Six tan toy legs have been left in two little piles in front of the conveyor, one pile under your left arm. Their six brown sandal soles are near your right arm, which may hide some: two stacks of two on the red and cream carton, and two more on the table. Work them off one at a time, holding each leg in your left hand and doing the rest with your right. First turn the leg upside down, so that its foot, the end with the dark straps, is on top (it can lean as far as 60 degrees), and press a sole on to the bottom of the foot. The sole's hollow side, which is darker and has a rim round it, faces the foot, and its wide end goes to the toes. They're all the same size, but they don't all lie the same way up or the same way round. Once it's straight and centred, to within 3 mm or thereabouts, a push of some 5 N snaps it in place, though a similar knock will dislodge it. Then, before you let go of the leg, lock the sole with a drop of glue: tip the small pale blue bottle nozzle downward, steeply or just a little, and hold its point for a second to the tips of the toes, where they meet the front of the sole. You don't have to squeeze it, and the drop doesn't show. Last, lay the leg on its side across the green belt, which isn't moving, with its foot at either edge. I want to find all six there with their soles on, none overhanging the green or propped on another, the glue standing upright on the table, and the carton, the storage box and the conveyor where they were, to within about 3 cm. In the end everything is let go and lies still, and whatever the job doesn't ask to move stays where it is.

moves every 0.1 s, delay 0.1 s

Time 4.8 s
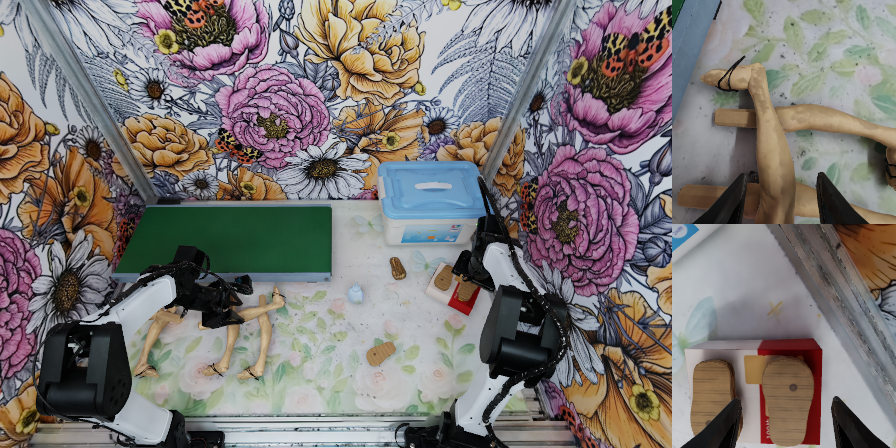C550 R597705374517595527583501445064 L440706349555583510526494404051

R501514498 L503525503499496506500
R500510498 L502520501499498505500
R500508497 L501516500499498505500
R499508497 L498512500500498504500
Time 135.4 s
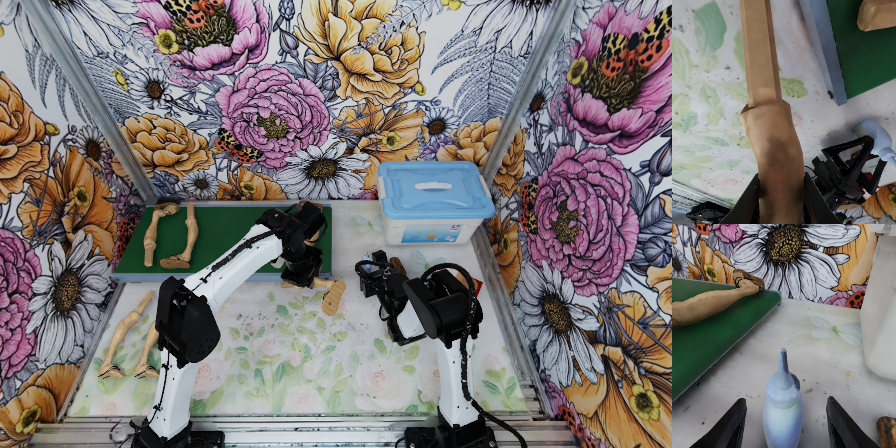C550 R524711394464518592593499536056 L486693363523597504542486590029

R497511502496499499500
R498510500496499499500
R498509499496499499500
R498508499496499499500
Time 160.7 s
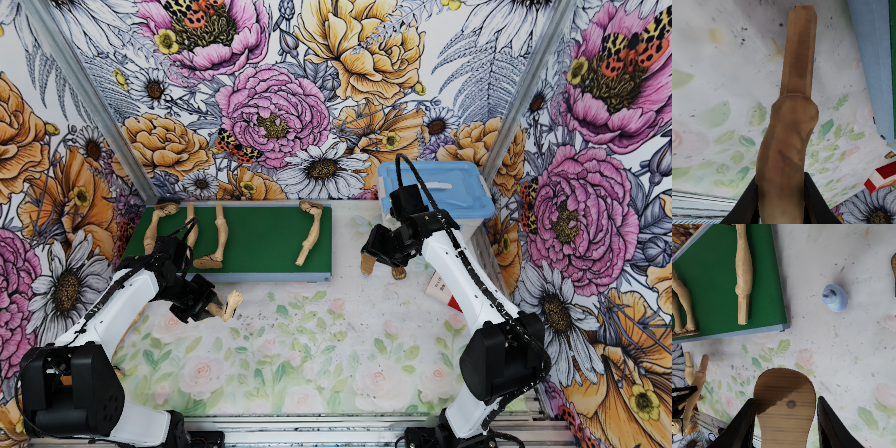C550 R516670373451582530583555486043 L430696347535593509547474585029

R421472487489485517500 L544486498465457506490
R424472489489486516500 L540487498469463509490
R428475491490487514500 L537489498473468510490
R442486491492490511500 L525492497480478509490
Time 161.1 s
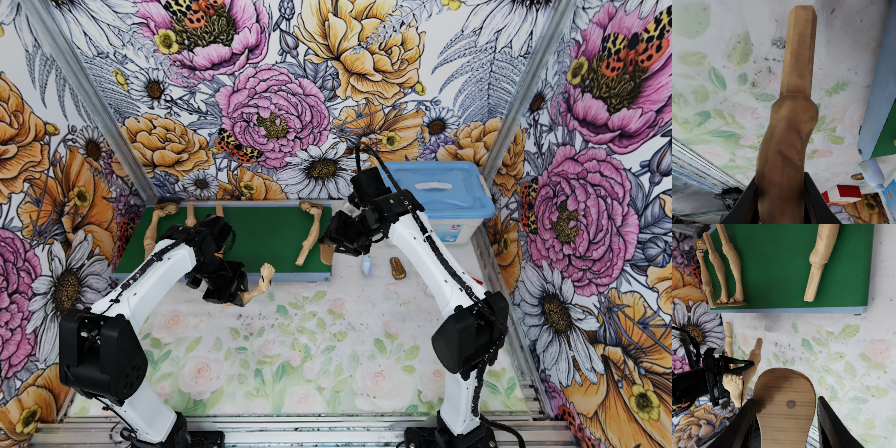C550 R493661372437575519576565494043 L446691350531595496521498598029

R453495492494492508500 L516495496486485508490
R471504489494495504500 L503499493490491506490
R483506491495497502500 L497500494493494505490
R492505492496498501500 L494502494494496504490
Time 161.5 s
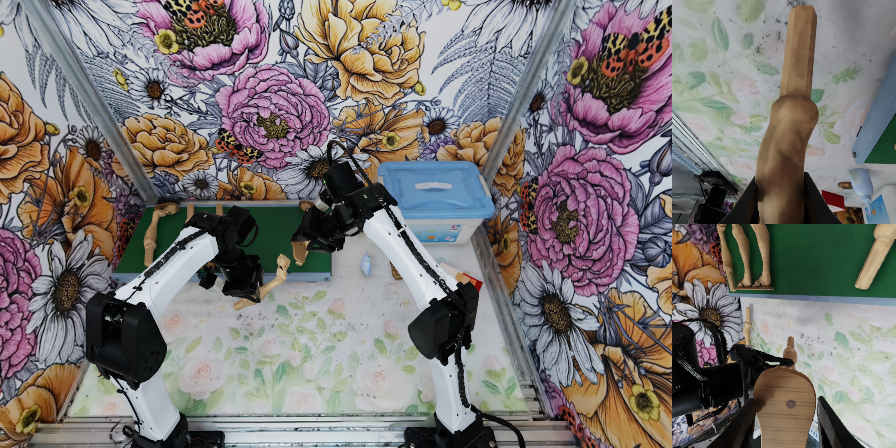C550 R479660370431571510571570497043 L453689351528595489507509599029

R495504495498498501500 L494502496496497504490
R496504496 L495502497496498503490
R496503496 L495502498497499503490
R496503496 L496501498497499502490
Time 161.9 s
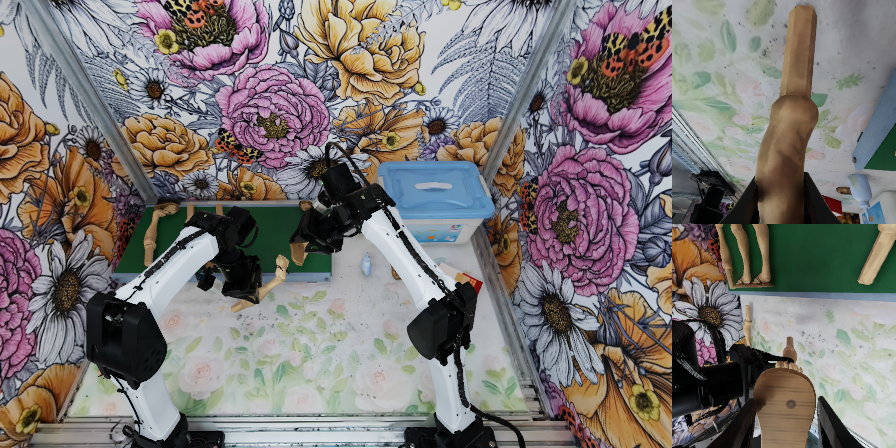C550 R479660370431571509571570497043 L453689350526596487505512599029

R496503496 L497501498
R496504497 L498500498
R497504498
R498503499
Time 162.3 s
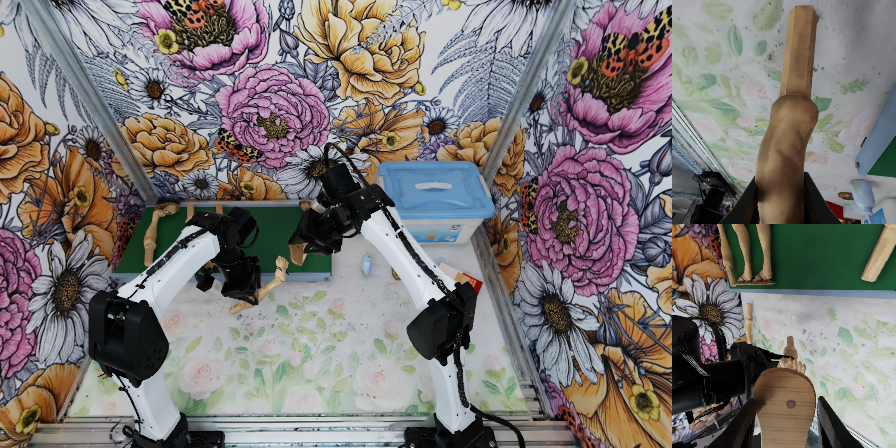C550 R478660369430571508571570497043 L452690350525596486505514599029

R499502500
R499502501
hold
hold
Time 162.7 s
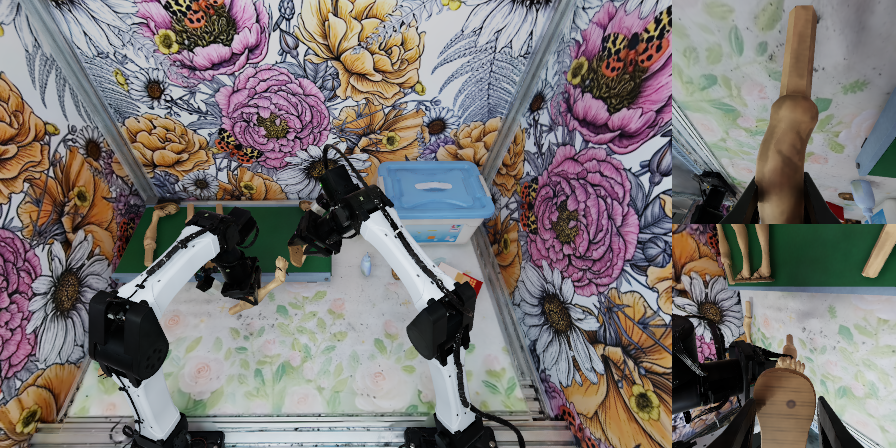C550 R478660369430571507571570497043 L452690350525596486505514599029

hold
hold
hold
hold
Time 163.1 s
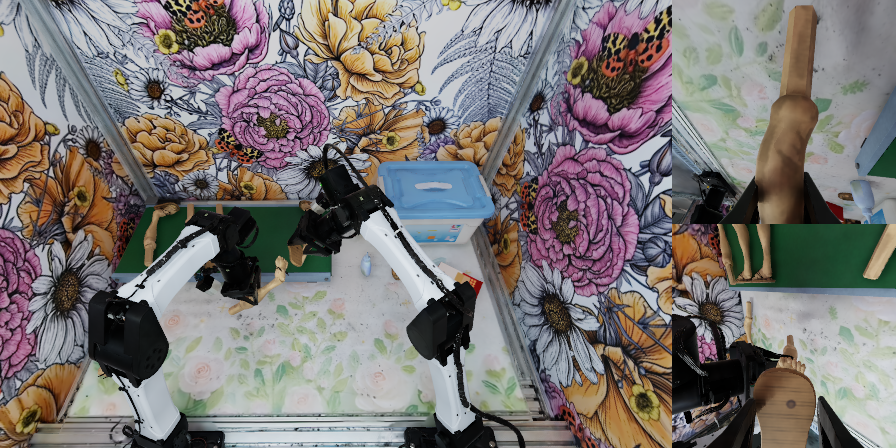C550 R478660369430571507571571497043 L452690350525596486505514599029

R497500502502499504500
R493499504505498507500
R497504499502498506500
R502499493502499505500
R504487493503499505500
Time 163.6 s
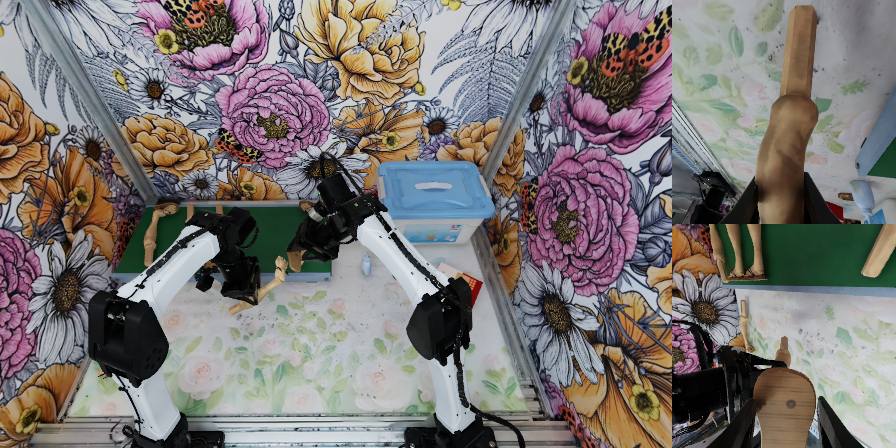C550 R476669369429570504570571496043 L452690350525596485505514599029

R504478495505500505500
R504476496504500504500 L502500503
R504479496504500503500 L501500502
R505480497503500503500 L501500502
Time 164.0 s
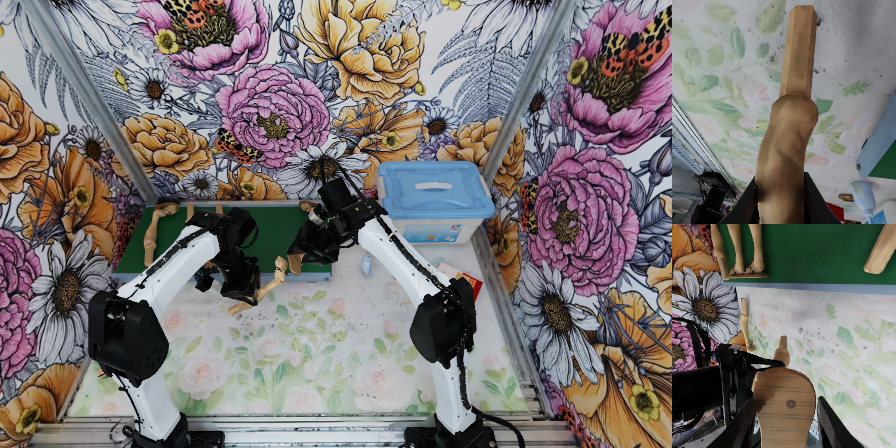C550 R476669368428569504569572497043 L452690350525596485505514599029

R505480497503500503500
R504482497503500502500
R503487497
R502494499
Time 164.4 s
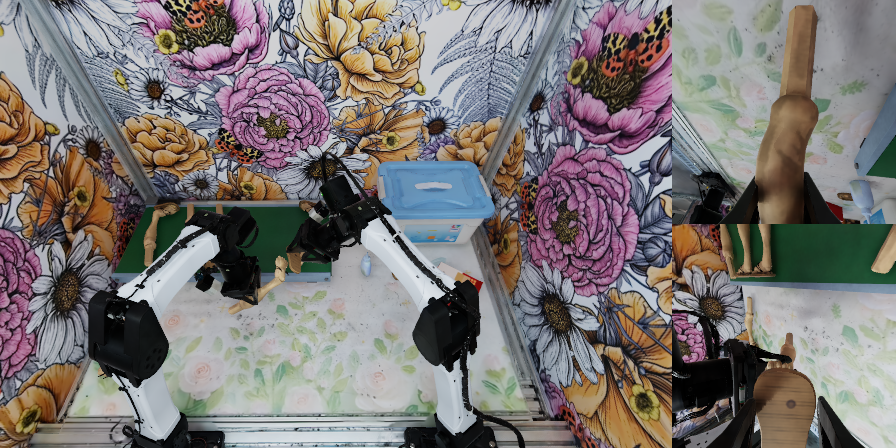C550 R476664367426567505567574499043 L452690350525596486505513599029

hold
hold
hold
hold
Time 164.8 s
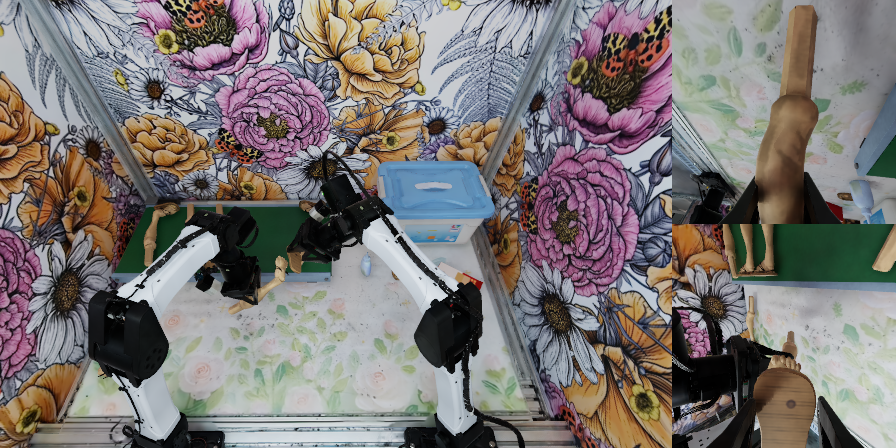C550 R477664367426567505567574499043 L452690350525596486505513599029

R500500502
R500502502
R500503502
R500503502
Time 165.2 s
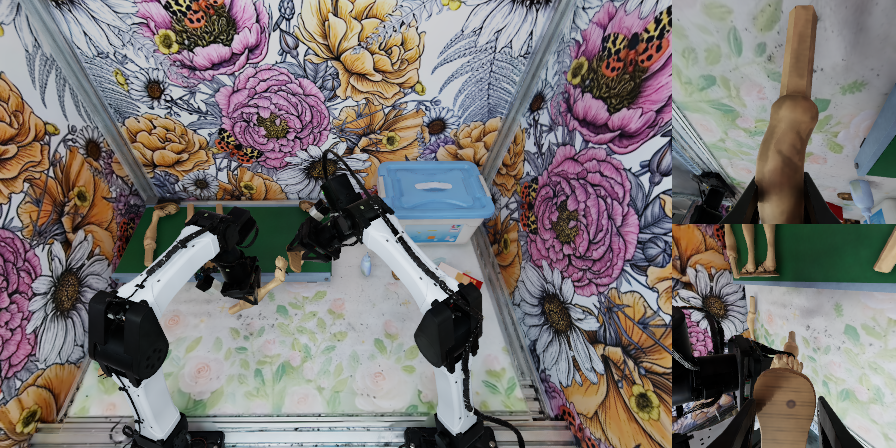C550 R477663367426567505567574500043 L452690350525596486505513599029

R500503502
R500503502
R500503501
R500503501
R501503503
R502503504498500500500
R502503504
R501504502
R499504499
R498503498
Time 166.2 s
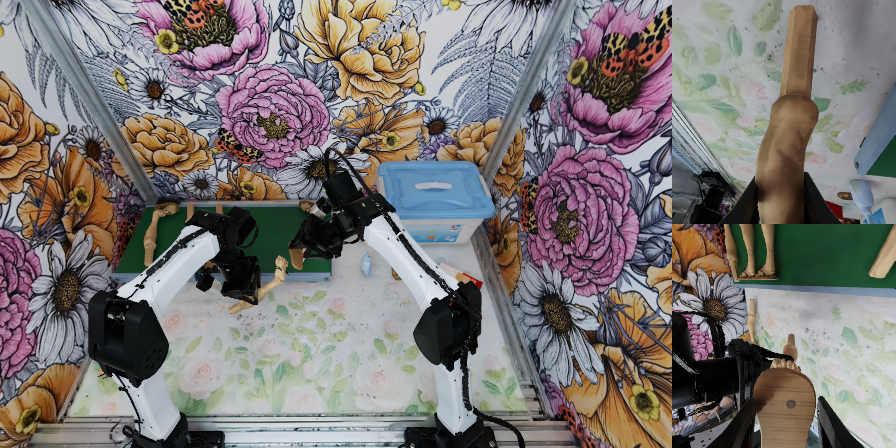C550 R478663368426567506567574499043 L452690350525596486505513599029

R498502499
R498502499
R499501499
hold
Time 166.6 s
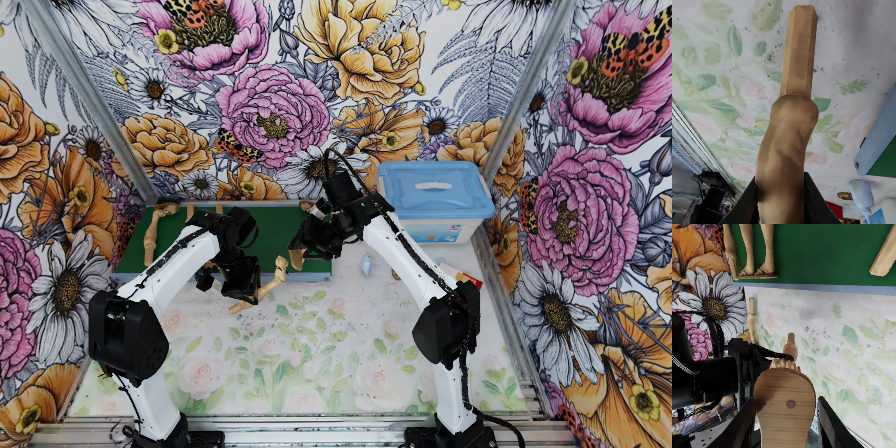C550 R477664368426567505567574498043 L452690350525596486505513599029

hold
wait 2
R498500502502500501500
R496500504503501502500
R493503503503501502500
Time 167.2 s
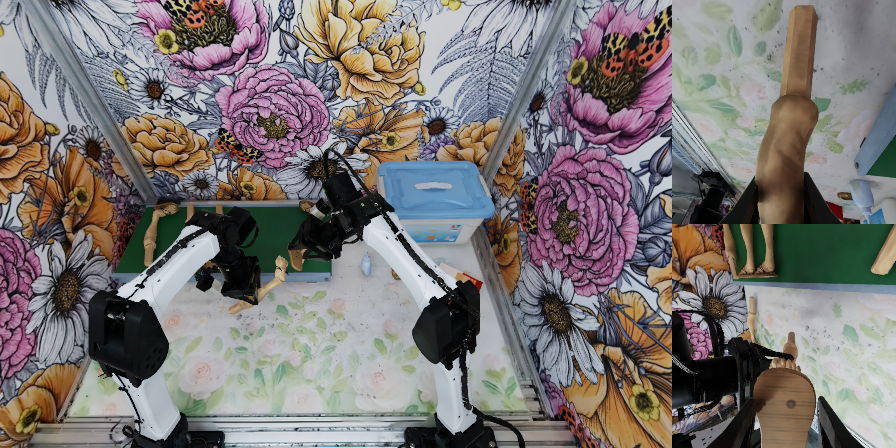C550 R477664368426567505567574499043 L452690350525596486505513599029

R490506502503501502500
R489508499
R488508497
R488507495502501500500
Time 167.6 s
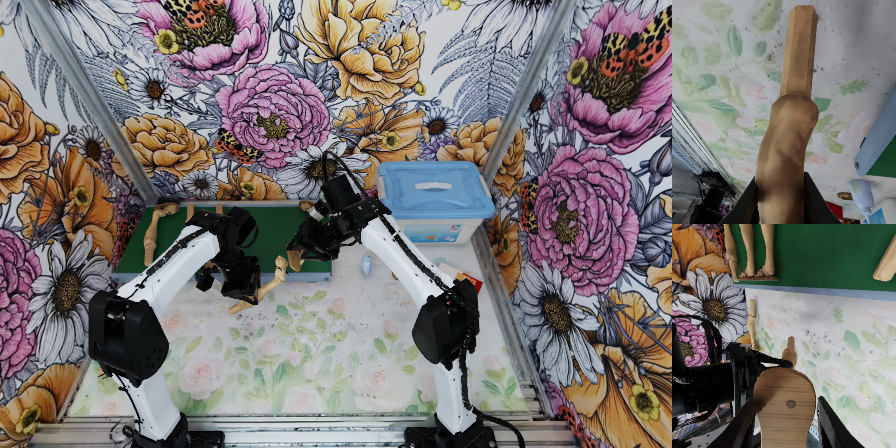C550 R475667369425566505566575499043 L452690350525596486505513599029

R489505494
R491503493501501499500 L502498500
R495505494 L503498500
R497509494499501498500 L509493504504502496490
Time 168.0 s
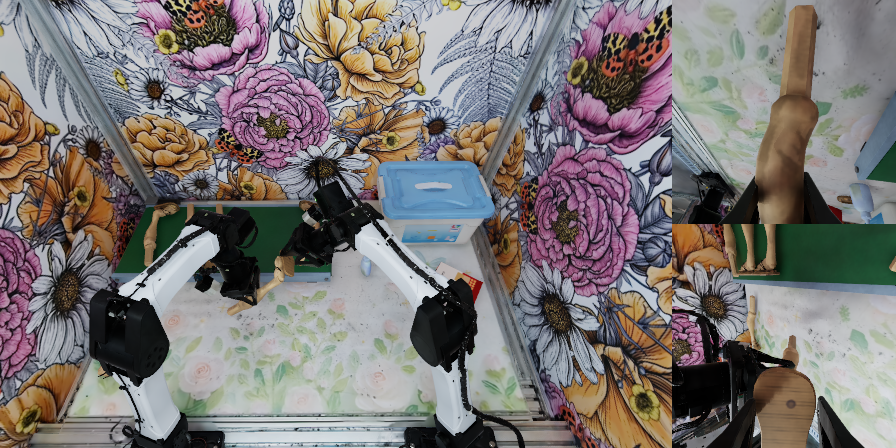C550 R472669367425566504566575500043 L451690350525596485504515599029

R496514490497500497500 L515489508506502493490
R494522483494498495500 L524482512509503488490
R493529477492497493500 L533475516512504483490
R491536472489496492500 L540469519515505478490
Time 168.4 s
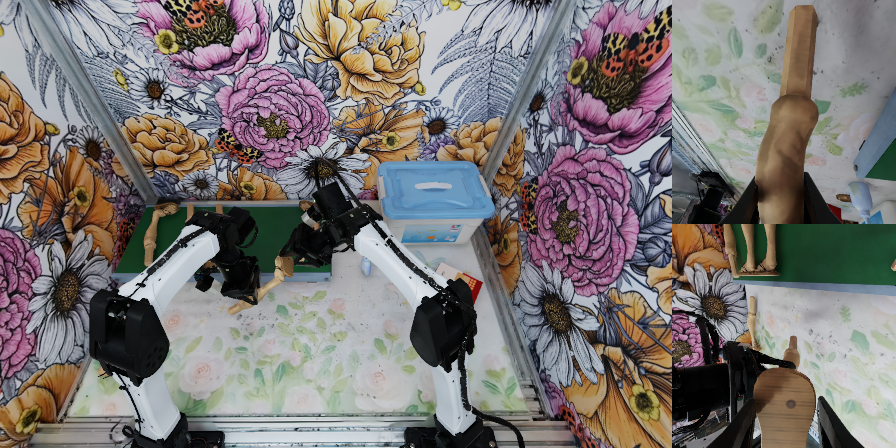C550 R471669368424565504565576500043 L451690350525596485503514599029

R490543467487495491500 L547463521517506474490
R491544465486494490500 L549460522518507473490
R491544465486494490500 L551458523519508472490
R491542466486494490500 L550459523519508473490
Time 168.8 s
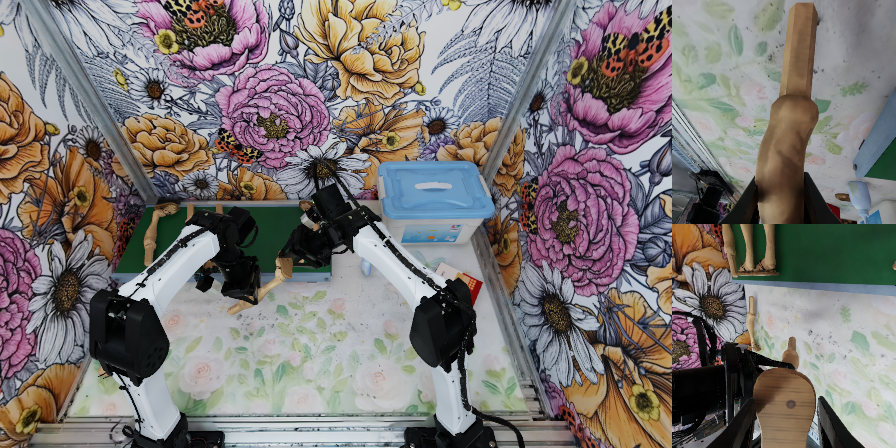C550 R471670367424565504565576500043 L452690350526596485503515599029

R491542466486494490500 L550459523519508473490
R491541466486494490500 L550459523519508473490
R491541466486494490500 L550459523519508473490
R494532473489496492500 L539468518516506478490
R496523481492498494500 L529477514512505484490
R499514487495499496500 L518485509508503490490
R501505494498501497500 L508493504504502496490
R502501496499501498500 L504495501503502498490
R503498498500502498500 L500498499501502500490
R503498497 L501498500
R503498497 L501498500
R503498497 L501497500
R503498497 L501497500
R503498497 L501498500
R503498497 L501498500
R503498497 L501498500
R503499498 L501498500
R502499498 L501498500
R502499499 L501498501
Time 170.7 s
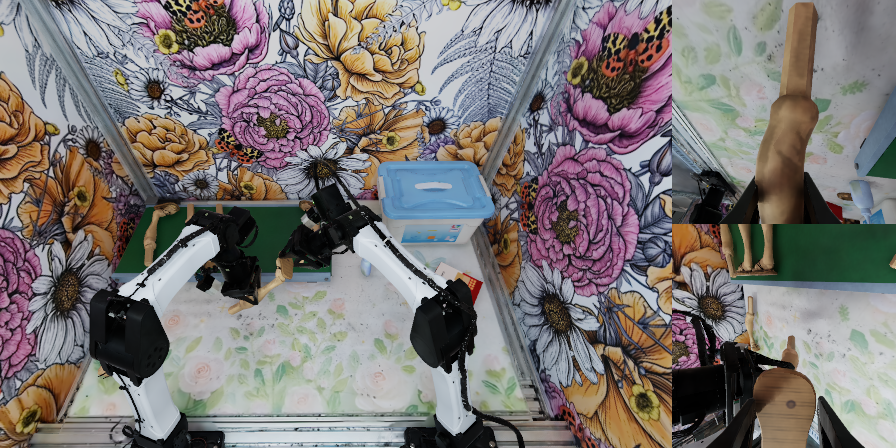C550 R471670367425566505566575499043 L452690350526595485505514599029

L500498500
L499498500
L499498500
L498498500
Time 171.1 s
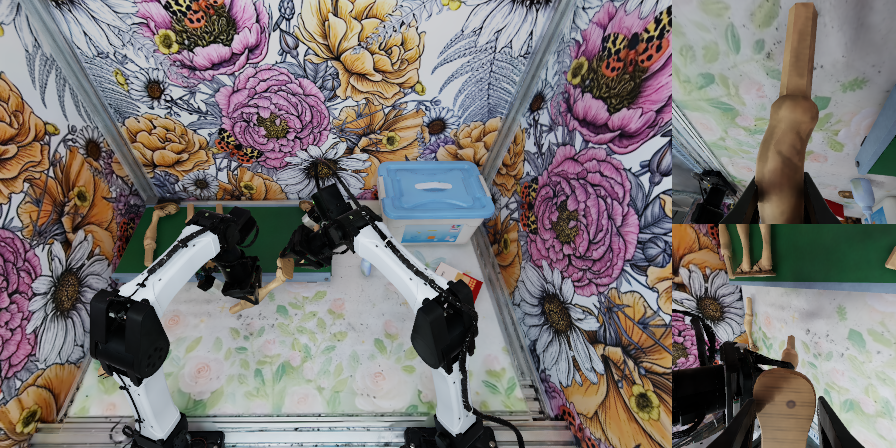C550 R472670367426567505567574499043 L452690350526595485505514599029

R500501500500500501515 L498498500
R500501500500500501515 L499498500
R499500500501499501509
R498497502
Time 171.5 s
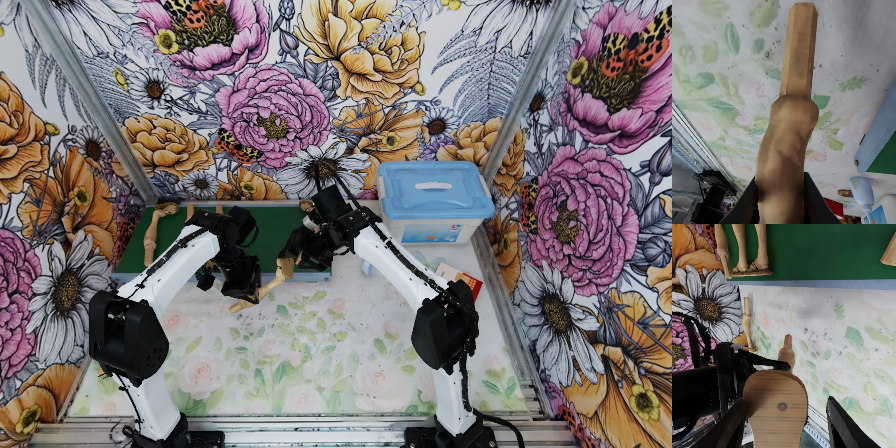C550 R472671366426568505568574497056 L452689350526596486506513599029

R498496502
R498496502
R502493502502498501500
R507491503503498500500
R514483514511498502500
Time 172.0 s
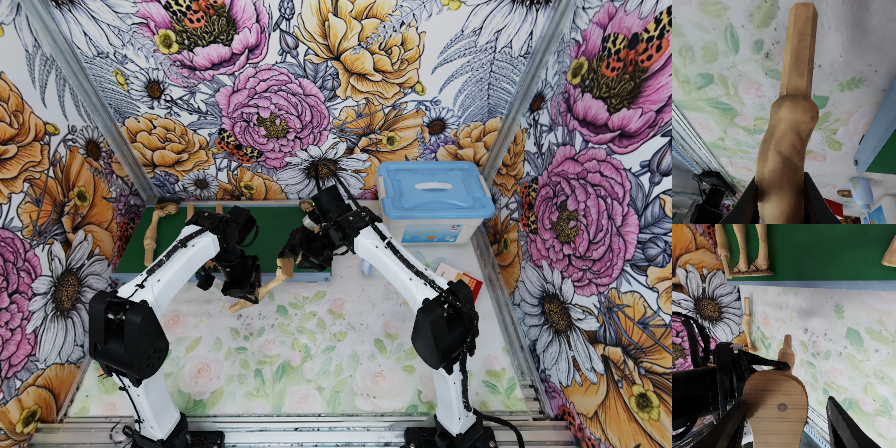C550 R472671366426567505567574498056 L452689350526596486505513599029

R519476524520499503500
R529481533533501503500 L504500497500507495490
R535490537542503502500 L510500495501515491490
R542509533547505497500 L519500492502527483490
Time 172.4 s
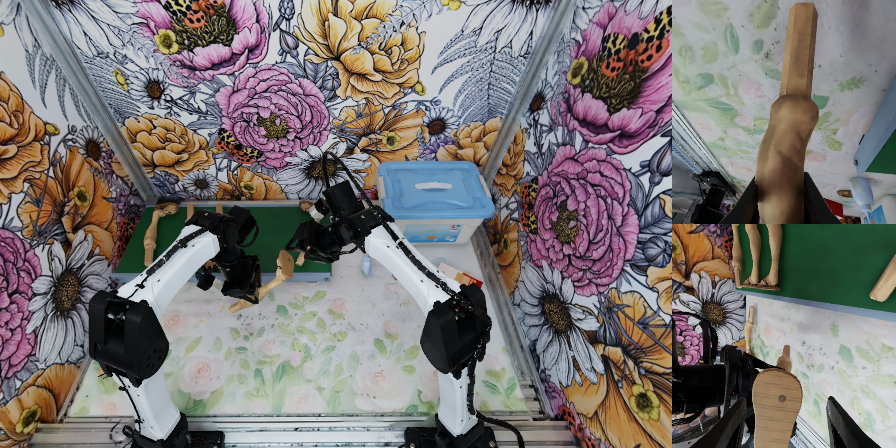C550 R478667371425564516566574512056 L453689350526595486507512599029

R544517534551507495500 L528501489502536476490
R548522532553509492500 L534503487503541470490
R550520533554511491500 L538506485504544466490
R549514533553513491500 L540510485505544463490
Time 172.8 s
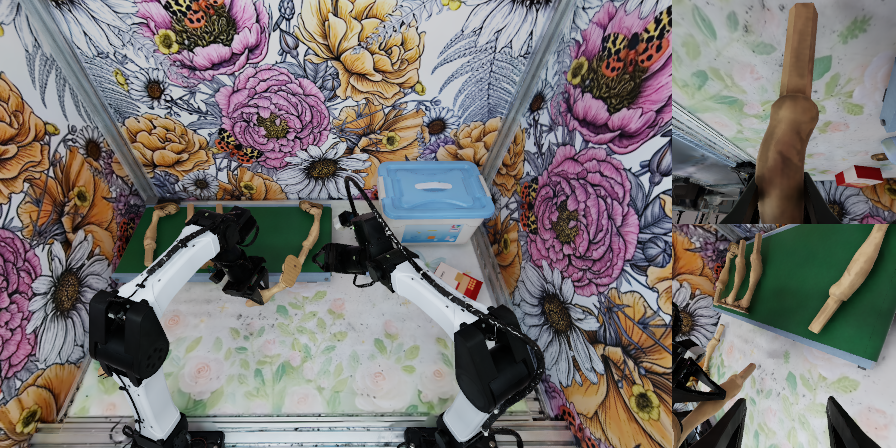C550 R494680373431558544572559536056 L459687348540590482539502592029

R549509532552514491500 L542512484506544460490
R548504529549515490500 L542513483509542458490
R547501526547515490500 L543512484512539455490
R544500523544516490500 L543510485514535453490
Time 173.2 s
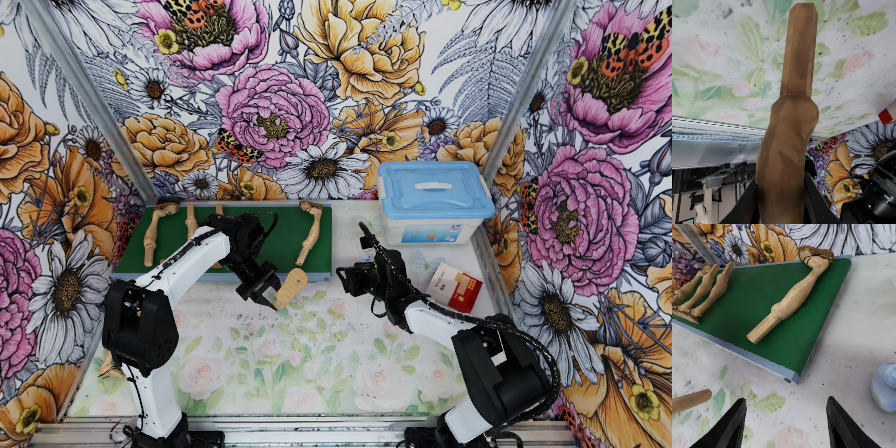C550 R510693376443542571582533546056 L469689345557576468569477568029

R544507520539517490500 L543508487516532451490
R541519514529516489500 L539509487514525456490
R538524510521514490500 L534510486511520460490
R529521506514511492500 L525509488506513470490
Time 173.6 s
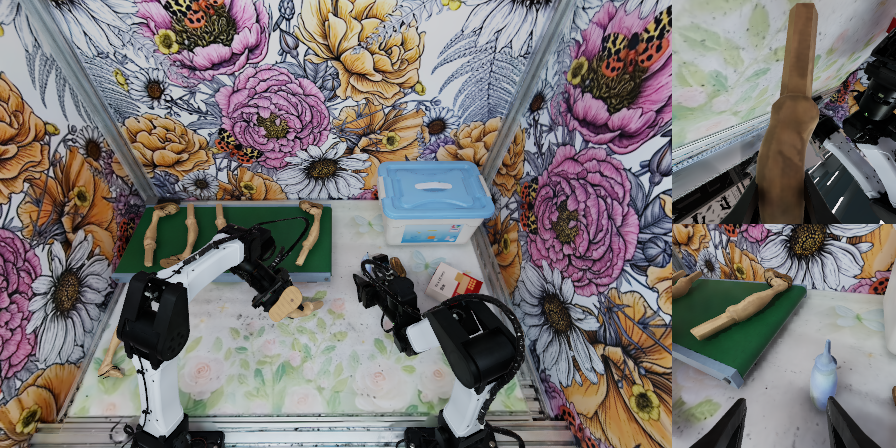C550 R523705379459526587591507541056 L480692340572554456569438536029

R522520503508508494500 L518509491501508478490
R514509503506505497500 L512508494498503485490
R510502504504504499500 L508507496497501490490
R508500503503503499500 L506506497496500492490
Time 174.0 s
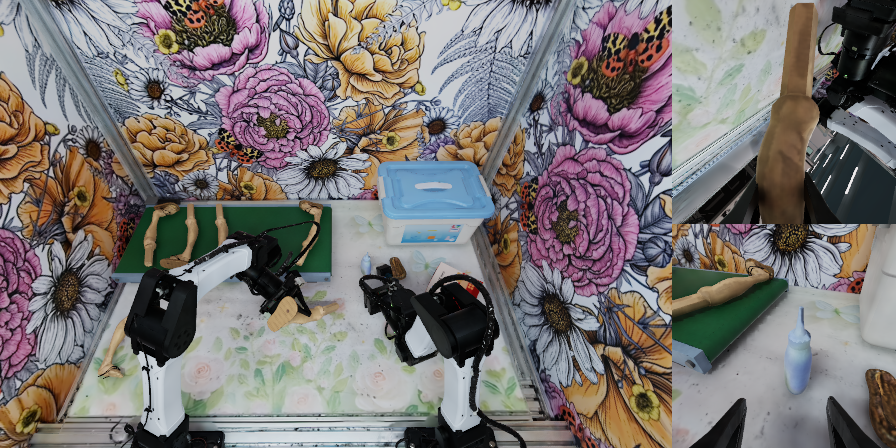C550 R526710379464523590593501537057 L483693338575547454563428528029

R508503502501503499500 L506506497495500493490
R507505502 L506506497495500494490
R507506501 L505506497495500495490
R506506501 L504506497495500496490
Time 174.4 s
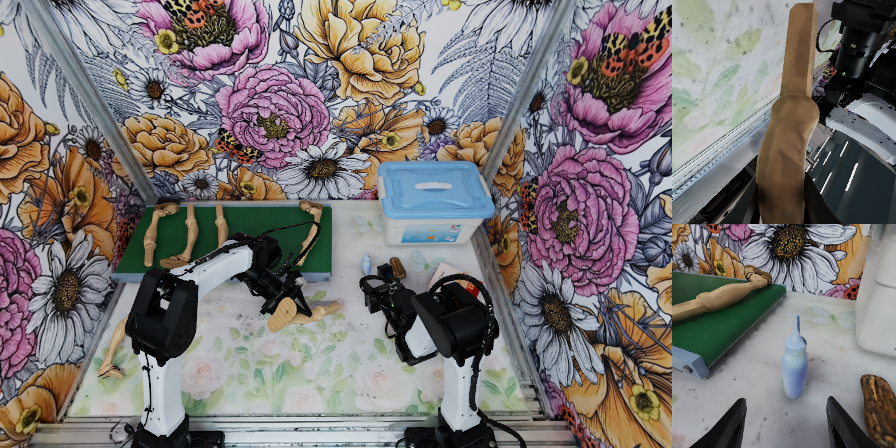C550 R527708379465520591593500536057 L484693338576545453561426528029

R504506500 L503503498496500497490
R502504500 L502500499498499498490
R501502500
hold
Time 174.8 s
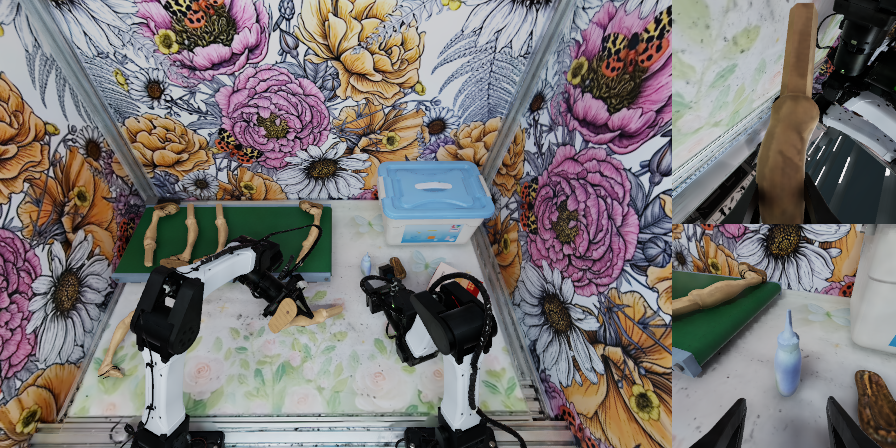C550 R528710380466521592594500534057 L485695337578541452559425531029

L500498501
L500498500
L500498500
hold
L499498500
